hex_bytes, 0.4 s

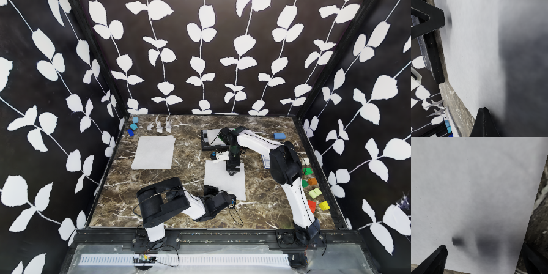R 154 865 476, -1 99 -14, 10 15 98, 87. L 45 873 364, 9 58 81, -6 81 -58, 0. Camera 885, 1 79 62, 100 -2 0

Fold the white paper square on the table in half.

7F77516C67F180B7F90D47FF8008008027F9802FFF
